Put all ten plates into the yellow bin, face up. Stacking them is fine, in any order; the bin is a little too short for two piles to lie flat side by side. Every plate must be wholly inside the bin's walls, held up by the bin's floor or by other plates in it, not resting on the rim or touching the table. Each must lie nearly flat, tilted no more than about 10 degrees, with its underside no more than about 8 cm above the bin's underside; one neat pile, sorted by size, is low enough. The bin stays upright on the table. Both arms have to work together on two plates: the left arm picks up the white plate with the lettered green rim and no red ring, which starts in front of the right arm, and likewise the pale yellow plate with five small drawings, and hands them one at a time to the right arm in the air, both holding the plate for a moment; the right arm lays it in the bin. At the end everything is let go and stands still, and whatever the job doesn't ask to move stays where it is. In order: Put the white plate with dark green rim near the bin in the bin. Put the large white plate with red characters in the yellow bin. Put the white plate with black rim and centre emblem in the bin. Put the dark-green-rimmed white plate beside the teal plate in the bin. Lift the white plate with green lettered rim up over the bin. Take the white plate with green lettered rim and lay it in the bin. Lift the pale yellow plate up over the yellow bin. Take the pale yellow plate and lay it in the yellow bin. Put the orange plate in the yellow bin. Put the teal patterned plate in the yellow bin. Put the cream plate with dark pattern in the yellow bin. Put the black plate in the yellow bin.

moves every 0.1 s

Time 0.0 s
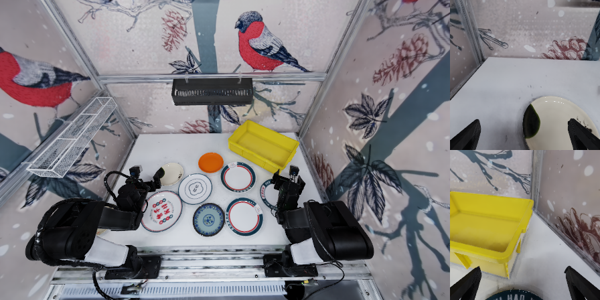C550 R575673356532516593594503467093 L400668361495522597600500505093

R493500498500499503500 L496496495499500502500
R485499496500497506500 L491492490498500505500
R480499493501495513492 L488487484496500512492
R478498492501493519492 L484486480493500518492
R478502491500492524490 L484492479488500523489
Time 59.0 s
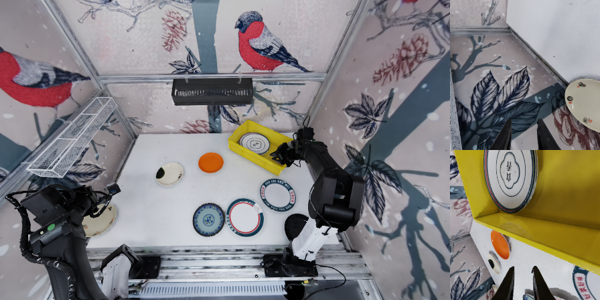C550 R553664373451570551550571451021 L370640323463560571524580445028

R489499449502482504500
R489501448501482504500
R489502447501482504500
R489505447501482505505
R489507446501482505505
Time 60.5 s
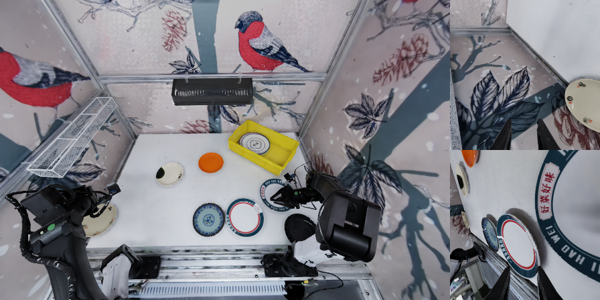C550 R550679321425564518563577489030 L370640323463560571524580445028

R491514467500489506500
R492513471498492505500
R493513473496495505500
R493513476495496504500
R494511479495497504500
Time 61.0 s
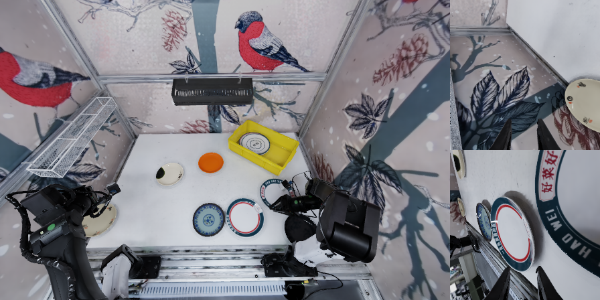C550 R549683314423562513562578497030 L370640323463560571524580445028

R495510482495498503500
R495509484495499503500
R495509484495500504500
R494509483495500504500
R495508484494500504500
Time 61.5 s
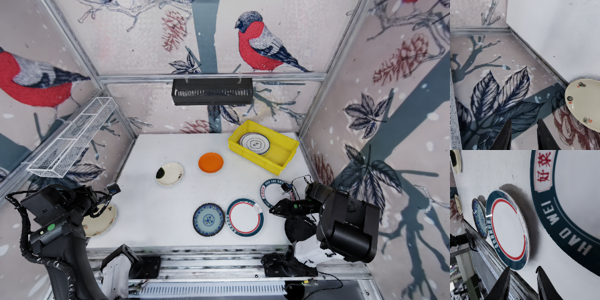C550 R549686311423562513563578498030 L370640323463560571524580445028

R494505486494500504500
R495503488494500504500
R495502489494500504500
R494502488494500504500
R494502488494500504500
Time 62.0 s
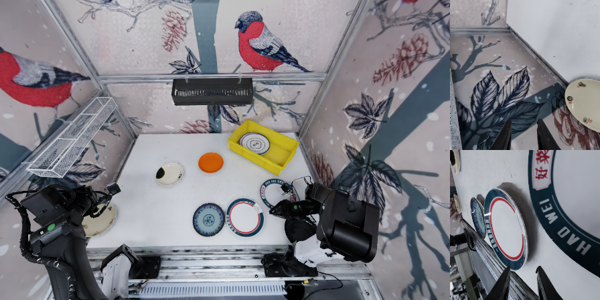C550 R549687311423562513563578498030 L370640323463560571524580445028

R494501488494500504500
R495500490494500503500
R496499493496500503500
R497499495497500502500
R498499496
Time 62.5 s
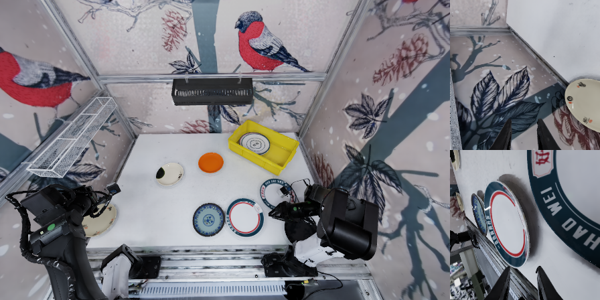C550 R548687308421561510561579495030 L370640323463560571524580445028

R499499498
hold
hold
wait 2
R493507502
R486515503
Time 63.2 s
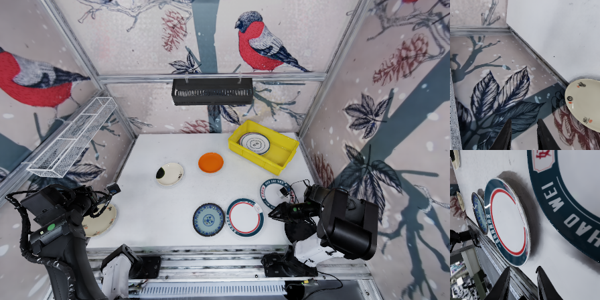C550 R548688307421560509560580494030 L370640323463560571524580445028

R483520505
R483520509
R486516514503503500500
R486512515504504500500
R488508515504504501500
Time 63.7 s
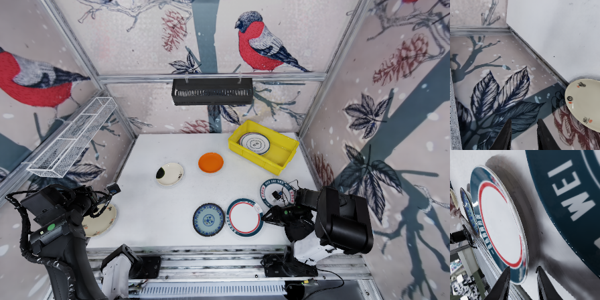C550 R541695306421562506561579493030 L370640323463560571524580445028

R489506513504504501500
R494503513504503501500
R496502512504503501500
R499502511504502501483
R500504510504501501483
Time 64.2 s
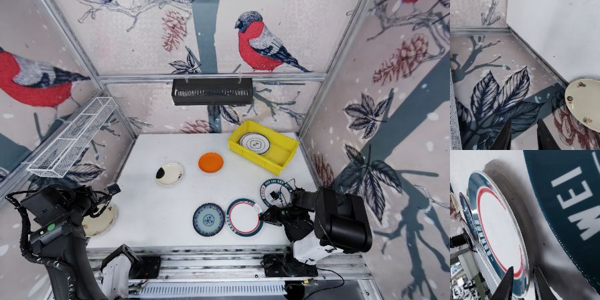C550 R539697307421561508561579492019 L370640323463560571524580445028

R500504508503501501477
R499502508503501501486
R499500508504501500495
R502503506503500497500
R503504506503500497500
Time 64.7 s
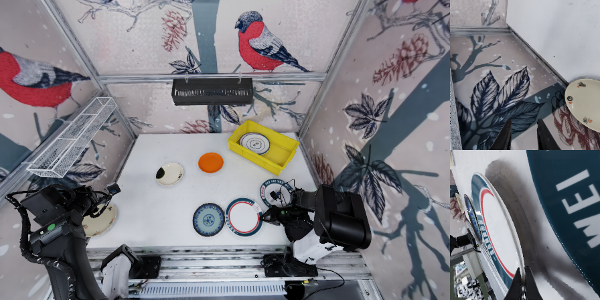C550 R538696307419558509558581492005 L370640323463560571524580445028

R503497506503500500496
R503490506504500503496
R502476506504500506496
R502463505504499508497
R500458504503499509497
R497455502502499510497
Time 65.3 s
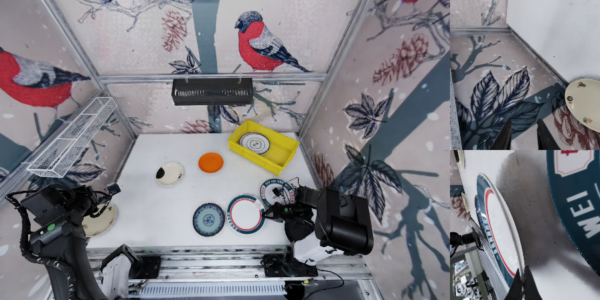C550 R540690309418556510556583495004 L370640323463560571524580445028

R494465498500500510497
R493473498500501510497
R493480500500502509497
R493482503501502508497
R494483505502502508497
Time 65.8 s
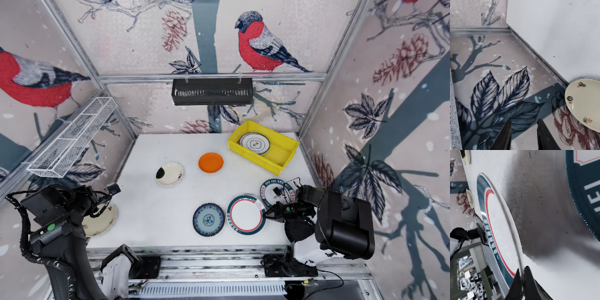C550 R539686307416554507554584494004 L370640323463560571524580445028

R494483505502502507497
R495485505502502507497
R496489505502502505497
R497493503501502503497
R499497502
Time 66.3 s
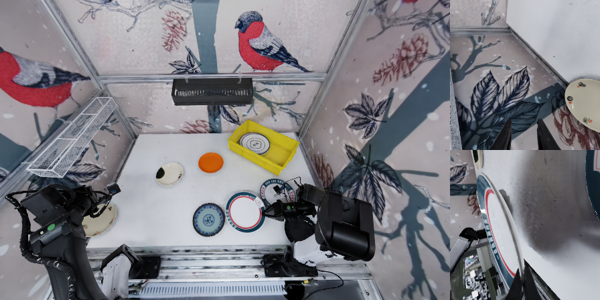C550 R538683309413549510549587495004 L370640323463560571524580445028

hold
hold
hold
hold
hold
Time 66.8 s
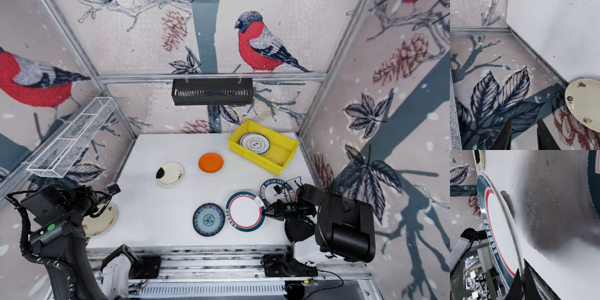C550 R538682309413549510549587495004 L370640323463560571524580445028

hold
hold
hold
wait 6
R502496513500501500497 L512503501
R505490527500503499497 L523506501500501500500
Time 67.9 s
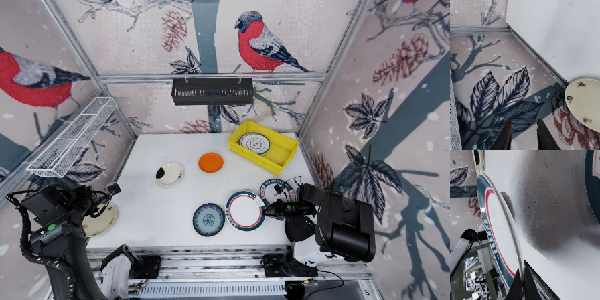C550 R538682311414549511549587494004 L371640324463560571523580445028

R506488532500503499497 L526509500
R505487536499506500497 L529512497499501499500
R503487536498509501497 L531516496498501498500
R504485540497512502497 L536521497497502497500
R505482545499513503497 L537522496497503497500
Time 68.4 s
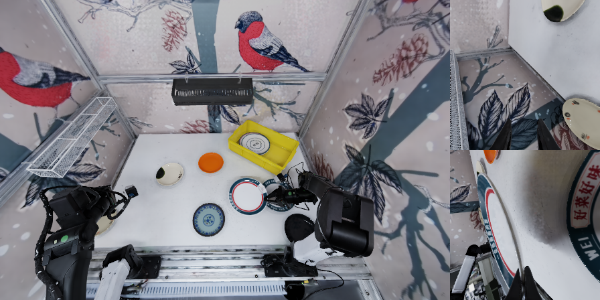C550 R541677325417552519551585490004 L388642325472557577515582445028

R505481548499514503497 L535520495498503498500
R504481549499514504497 L533519495498502499500
R504482550500514504497 L532518496499503499500
R504482551500514504497 L531517497499502499500
R505483552501514503497 L529516497499501500500
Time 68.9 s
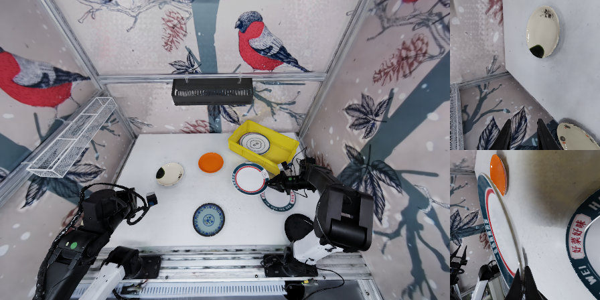C550 R543671341421553532548585479004 L408648325487559580507581442028

R505483554502514503497 L531515498500502500500
R506484555502514503497 L530516500500502500500
R507485556503514502497 L530516501500502500500
R509486557503514501497 L532513503502502500500
R510488559504514500497 L535510505504503499500
